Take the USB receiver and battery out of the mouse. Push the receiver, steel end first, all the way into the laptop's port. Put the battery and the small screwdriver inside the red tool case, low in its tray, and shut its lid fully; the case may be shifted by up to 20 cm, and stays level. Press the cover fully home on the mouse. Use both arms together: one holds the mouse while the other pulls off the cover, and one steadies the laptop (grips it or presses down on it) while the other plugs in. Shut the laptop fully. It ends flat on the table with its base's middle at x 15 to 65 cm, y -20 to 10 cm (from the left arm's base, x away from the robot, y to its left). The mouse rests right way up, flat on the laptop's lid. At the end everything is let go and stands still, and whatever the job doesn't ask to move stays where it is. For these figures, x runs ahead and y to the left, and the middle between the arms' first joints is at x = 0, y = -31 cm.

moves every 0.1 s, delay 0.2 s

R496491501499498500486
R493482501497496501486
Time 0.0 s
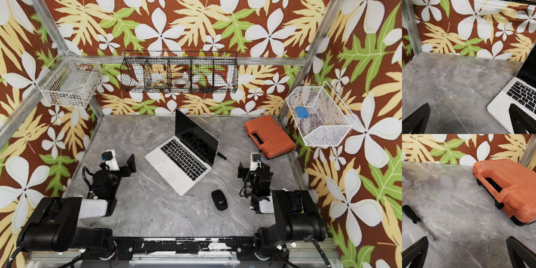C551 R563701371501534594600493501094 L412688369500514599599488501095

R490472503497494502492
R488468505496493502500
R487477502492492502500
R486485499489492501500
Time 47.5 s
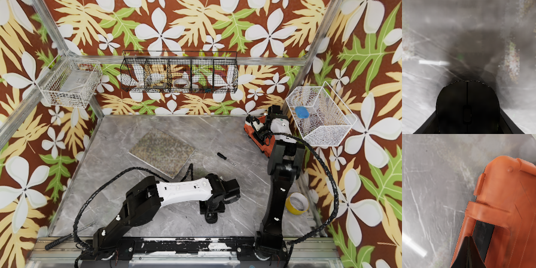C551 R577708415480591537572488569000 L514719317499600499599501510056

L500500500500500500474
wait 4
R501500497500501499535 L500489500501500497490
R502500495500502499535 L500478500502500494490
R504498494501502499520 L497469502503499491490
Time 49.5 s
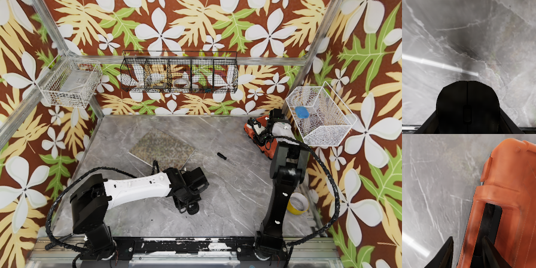C551 R578708409482591538575487565035 L492706323519598509590479537056

R505511507500501501500 L485479521507488488490
R504513508500500501500 L491480520507490488490
R504515509500499501500 L491482518507491489490
R503516509 L493483517506492490490
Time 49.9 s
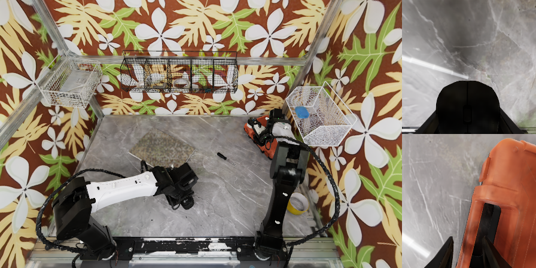C551 R578707409482591539575487565035 L485703327525596515583471547056

R503517508499498501500 L496483515506493491490
R503517508 L497483514506494492490
R503516507 L499485512505495493490
R502519506499496500500 L501486511505497493490
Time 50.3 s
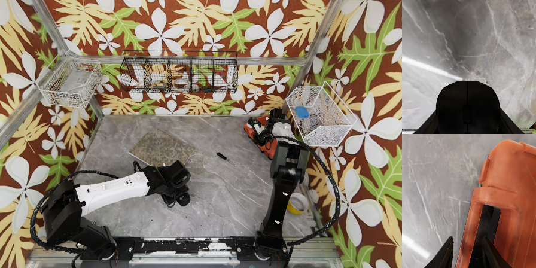C551 R578708410481590539575487565035 L481702330528594519578466553056

R501521506498493500500 L503487510505498494490
R501523507498491500500 L504487509505498494490
R501522506498493500500 L504486509505498494490
R501520502498495500500 L504487509505499495490
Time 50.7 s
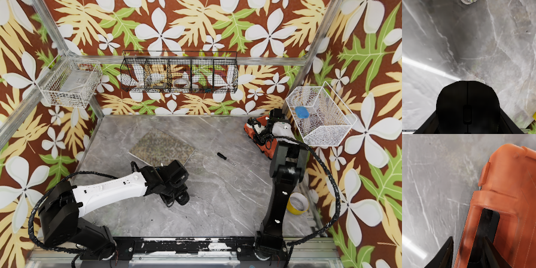C551 R578709412480590539572486568035 L480701330529594520576465554056

R501517501497497501500 L504488508504499496490
R502516501497498501500 L503493506503499497490
R502516501 L502497504
R503517501 L501497503
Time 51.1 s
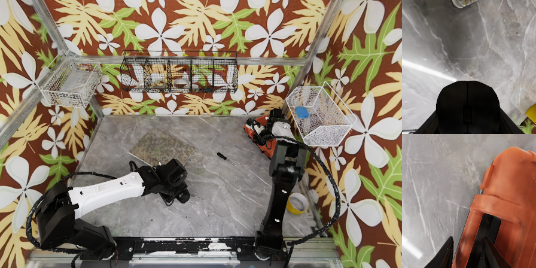C551 R578710413478590539569486571035 L481699332532592523574461554056

R502516499 L500498501
R501510499
R503505500
R504504501
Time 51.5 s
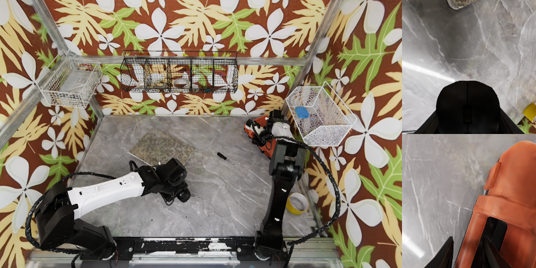C551 R577713413476590536568489573035 L481698332533591524574459554056

R504503501
R504503501
R503503501
R503503500
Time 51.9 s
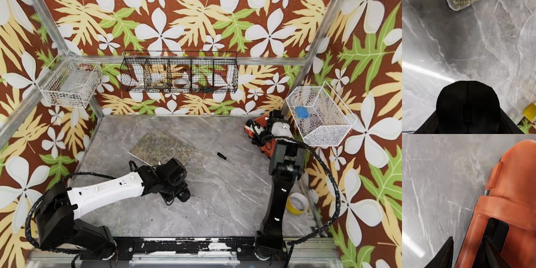C551 R577713413476590536568489573035 L481698332533591524574459554056

R503502501
R503502501
R503501501
R502501501
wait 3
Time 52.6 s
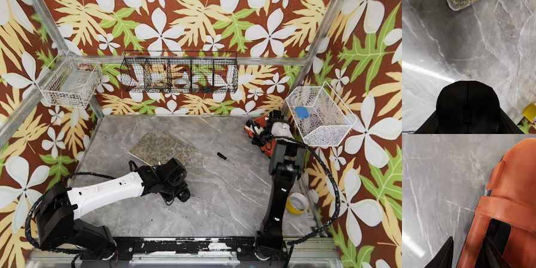C551 R577714413476590536568489573035 L481698333533591524574459554056

hold
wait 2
R500499500501500500495
R500499500501500500495
R500500499500500500495
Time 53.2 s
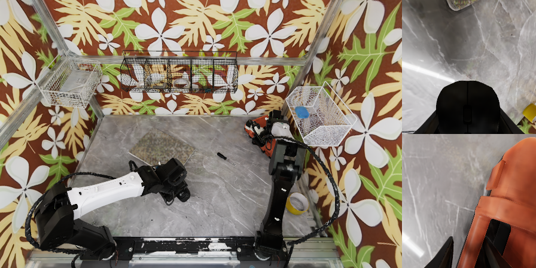C551 R578714413477590536568488573034 L481698333533591524574459554056

R499500498500500500495
R499500498500500500495
R499499498500500500495
R497499497499499500495
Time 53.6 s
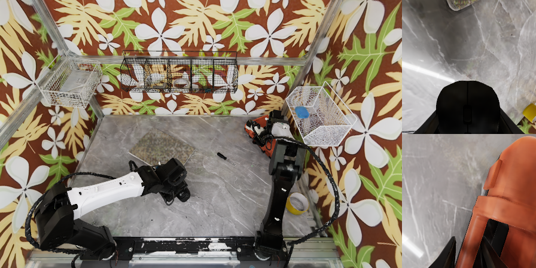C551 R579714413478590537569488572029 L481698333533591524574459554056

R496499497499498500495
R495499497499498500495
R494499497499497500508
R494499496499497500500
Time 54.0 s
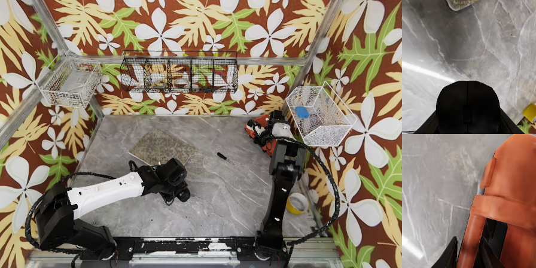C551 R580714414479590538570487570026 L481698333533591524574459554056

R494499496
R495499496
R496499496
R496499496
R496499497
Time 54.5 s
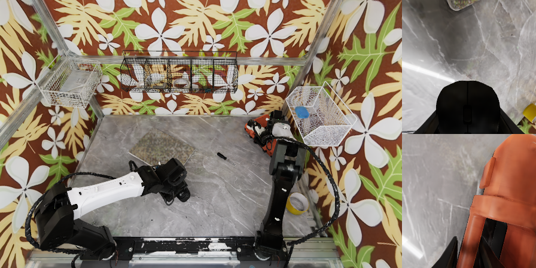C551 R580714414479590538570487570026 L481698332533591524574459554056

R497499497
R497499498
R497499498
R497499499
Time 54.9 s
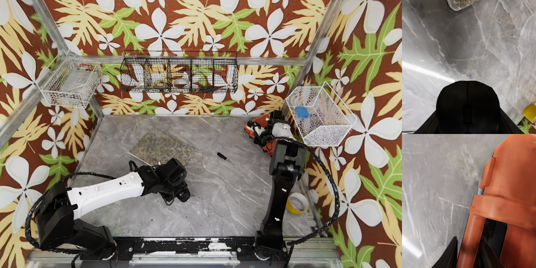C551 R580714413479590537569487572026 L481698332533591524574459554056

R497499499
R497499499
R498499499
R498499500
R498499500
R498499500
R498499500
R498499500
R498499500
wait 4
R500494501
R501489502501500499500
R501484502502500498500
R503479504503499497500
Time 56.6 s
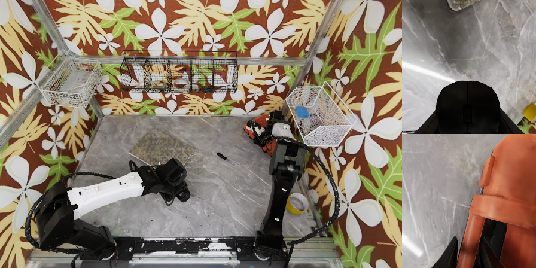C551 R579714413478591536568488572025 L481698332533591524574459554056

R505475506505499495500
R507470508507499494500
R508471510507500494500
R508473512508500495500
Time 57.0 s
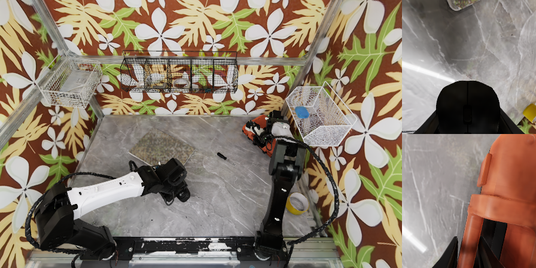C551 R578714410478592532567490573025 L481698332533591524574459554056

R500500500500500500508
R500500500
hold
R501499502
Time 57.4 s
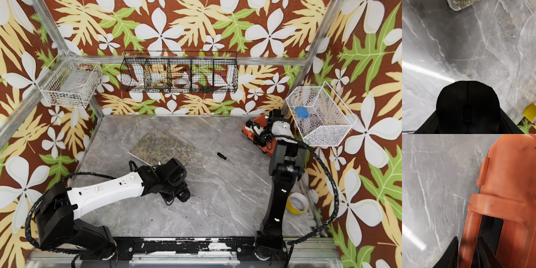C551 R578712410479592532567489574024 L481698332533591524574459554056

R501499502
R505489508505501498500
R510480515508501497500
R510480515508501497500
R509480514508501497500
R509481514508501497500
R509482514508501497508
R509482514508501497500
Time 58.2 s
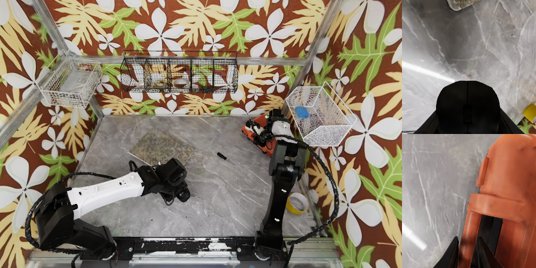C551 R578712410479592532567490574023 L481698332533591524574459554056

R509482514508501497500
R509482514508501497500
R508483513508501497500
R508484513508501497500
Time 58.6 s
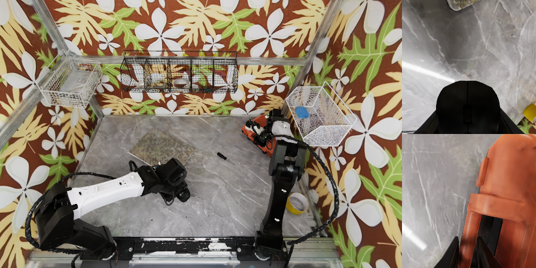C551 R578711410479592532567490574023 L481698332533591524574459554056

R508485513507501497500
R507488512507501497500
R505492511506500498500
R503497507504500499500
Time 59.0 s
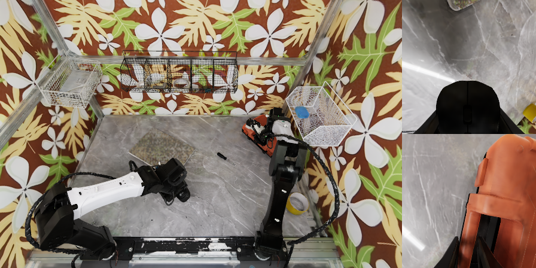C551 R578709411480592534567487573023 L481698332533591524574459554056

R502500504
R502502501
R501503499
R501503498
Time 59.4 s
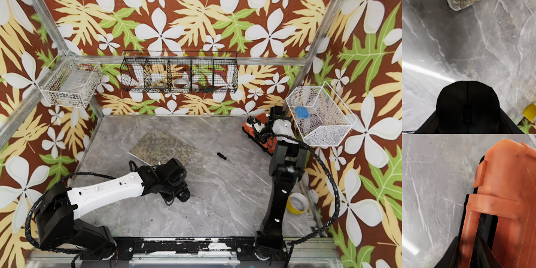C551 R579707413481590539566483573023 L481698332533591524574459554056

R500503497
R500504497
R500504497
R500503497
R500503497
R500503497
R500503497
R500503497
R502499500502503494504
R504494502507505488500
R505490503511507483500
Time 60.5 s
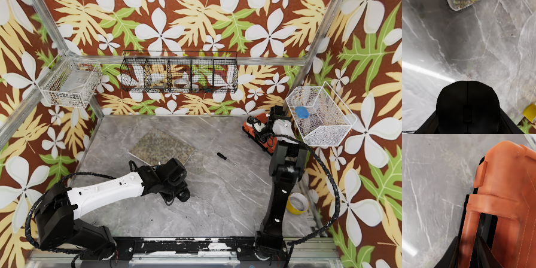C551 R579707414481590540566482573022 L481698332533591524574459554056

R505485506515507480504
R503481510518507479500
R503479514520507478500
R505475516522506477500
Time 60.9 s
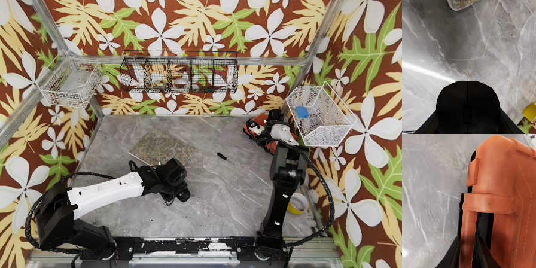C551 R581707411495589546567468567020 L481698332533591524574459554056

R507472518524506477500
R508469519525506476504
R508467519525505476500
R510467519526506476504
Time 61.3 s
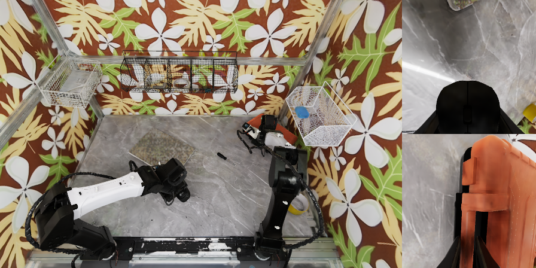C551 R581706410512580558561447560018 L481698332533591524574459554056

R512467518526506476504
R511469515525506477504
R500500500500500500504
R500500500500500500504
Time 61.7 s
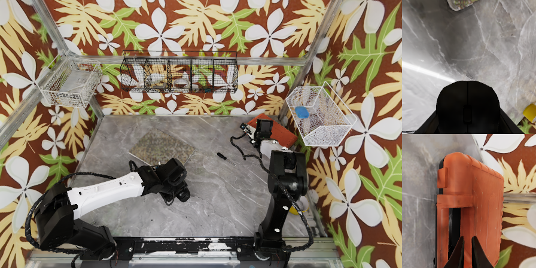C551 R583698413529560574547424544009 L481698332533591524574459554056

R499503499498500502504
R499504498499502500504
R499508498498501500504
R499510497497501500500
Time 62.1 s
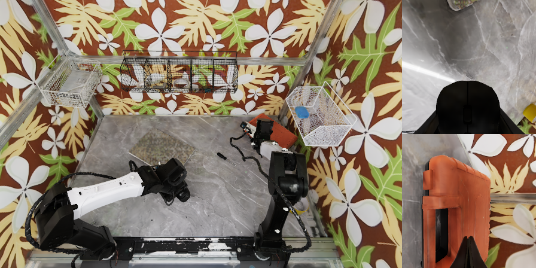C551 R583695415530556577544420540001 L481698332533591524574459554056

R499511497497501500500
R499514495491503505538
R499518493485504510538
R499520492480505514522
R500523492477505517500
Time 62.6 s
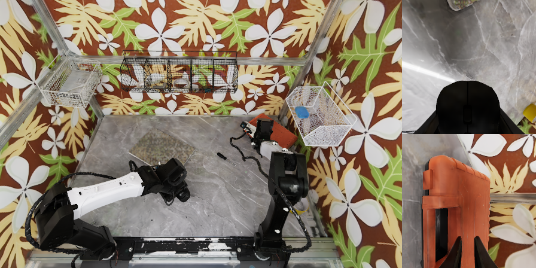C551 R583695414530557576545421542027 L481698332533591524574459554056

R499535487473505519500
R497546481469505520500
R495549477467504520500
R493546476467504520500
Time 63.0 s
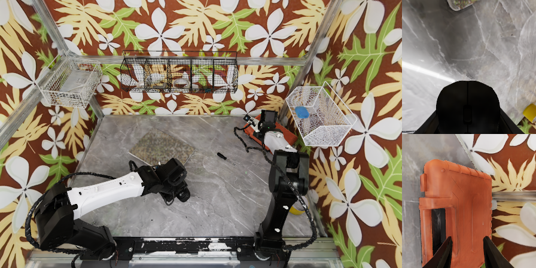C551 R585691416525569568556433548038 L481698332533591524574459554056

R492542476468504520500
R492541474468504520500
R491543475470504519500
R491544475471504519500
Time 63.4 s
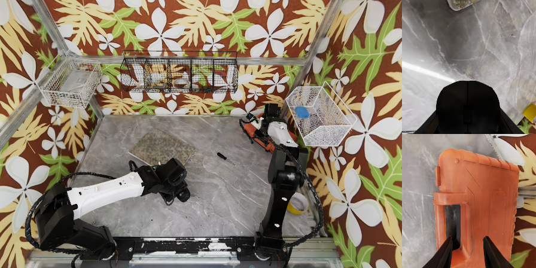C551 R585697415514585551567454558038 L481698332533591524574459554056

R491546478475503517500
R490544481478502515500
R490538482482501512500
R490534486485501510500
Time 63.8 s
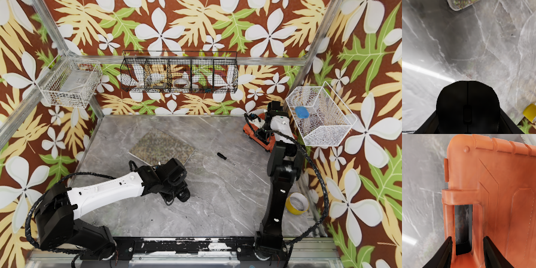C551 R585703414503594535573474563038 L481698332533591524574459554056

R491530487487501508500
R492529489488501508500
R494527489489501506500
R494528488489501506500
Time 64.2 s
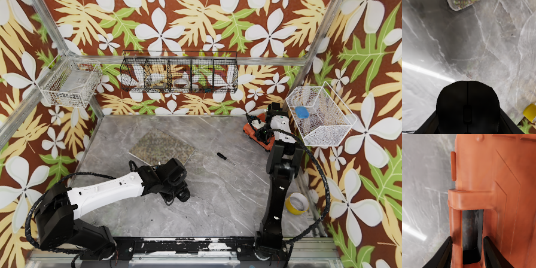C551 R584708413497596529574483565038 L481698332533591524574459554056

R493531488488501506500
R493534488487501507500
R493535488487501507500
R494535485487501506500
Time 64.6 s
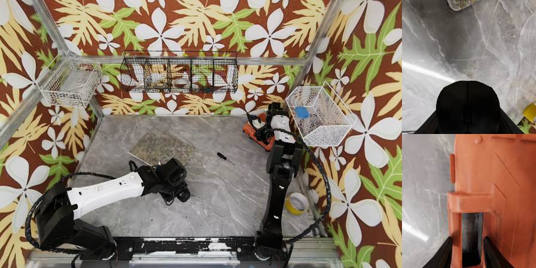C551 R584708414495596528575484565038 L481698332533591524574459554056

R494534484488501505500
R494534484488501504500
R494534484488501504500
R494534484488501504500
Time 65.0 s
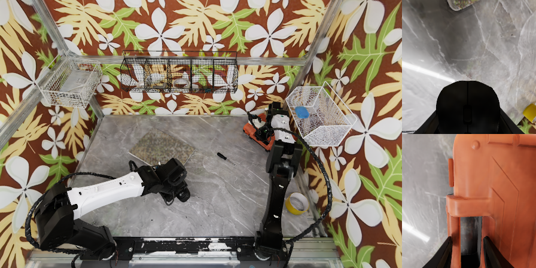C551 R584708415493596528575486565038 L481698332533591524574459554056

R495533484488501504500
R495532484488501503500
R495532484488501503500
R495532484489501503500
R495532484489501503500
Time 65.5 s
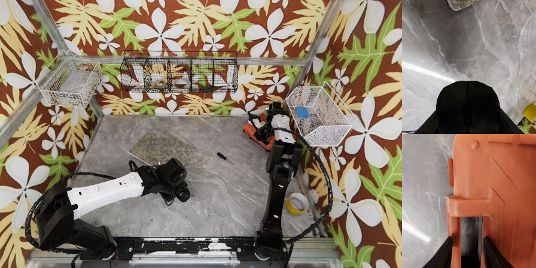C551 R584708415493596528575487564038 L481698332533591524574459554056

R495528483490500501500
R495524481491500500500
R495519479492500498500
R495515479492500497500
R496511478493500496500
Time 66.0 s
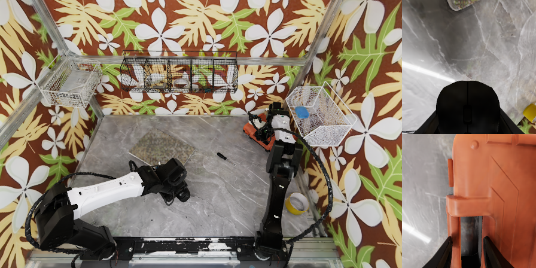C551 R584708415493595529576486564038 L481698332533591524574459554056

R497507476492500495500
R496506476492500495500
R496505477492499496500
R497508482492499498500
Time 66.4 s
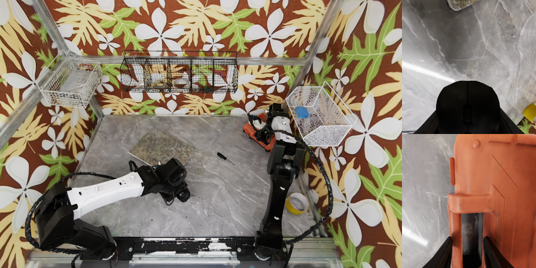C551 R584708414494595531576484564038 L481698332533591524574459554056

R498506489494499499500
R498502499497499500500
R498505502496499501500
R498508503496499502500
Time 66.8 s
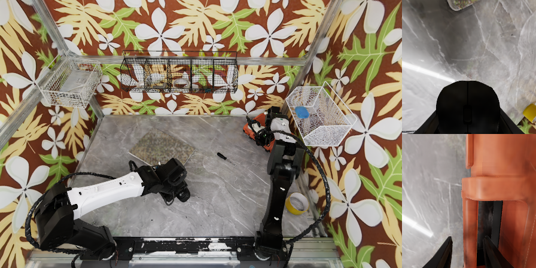C551 R584712408495597524576488564038 L481698332533591524574459554056

R497510501496499503500
R495509498496499503500
R495506500497499503500
R496505502498499503500
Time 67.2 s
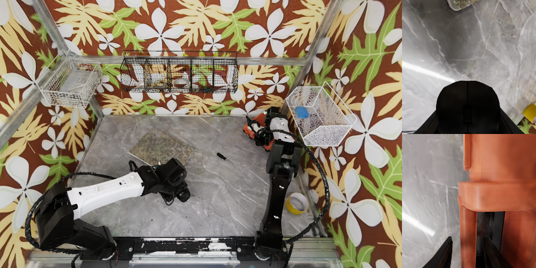C551 R583715409494598521576491565038 L481698332533591524574459554056

R496505502498499503500
R497504501498499503500
R497502500
R498499499
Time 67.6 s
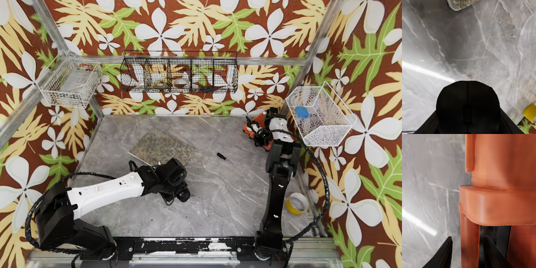C551 R583717410492598519576494565038 L481698332533591524574459554056

R498498499
R499497499
R499498499
R499498500
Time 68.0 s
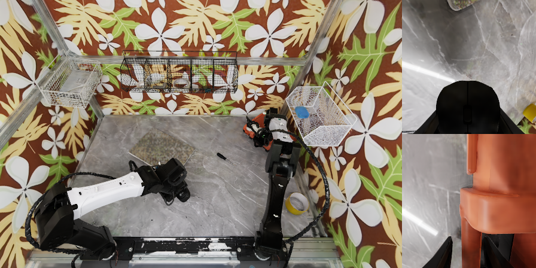C551 R582718410491598518576495565038 L481698332533591524574459554056

hold
hold
hold
hold
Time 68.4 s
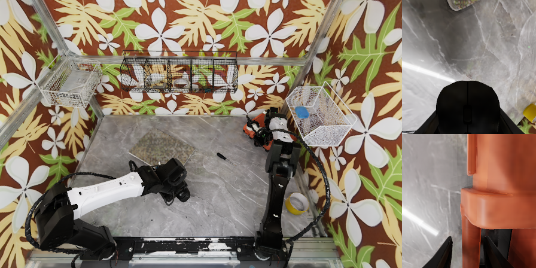C551 R582717410490598518576496565038 L481698332533591524574459554056

hold
hold
hold
hold
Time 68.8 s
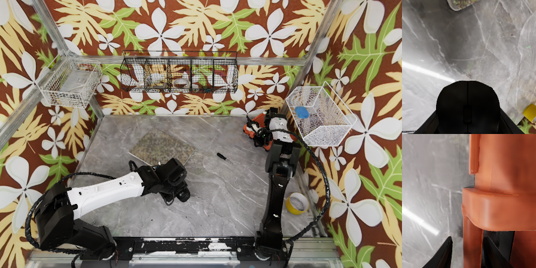C551 R582717410490598517575496566038 L481698332533591524574459554056

R500500500500500500495
R500500500500500500495
R500500500500500500490
R500500500500500500490
R500500500500500500490
R500500500500500500490
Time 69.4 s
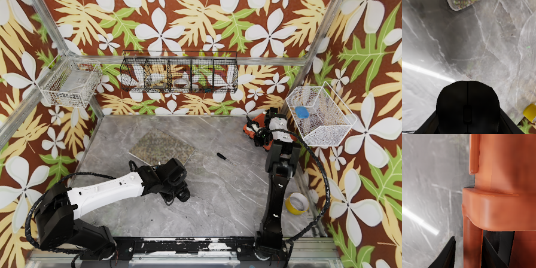C551 R582717410490598517575496566028 L481698332533591524574459554056

R499500499500500500490
R498500498499500500491
R498500498499500500495
R499500498499500500495
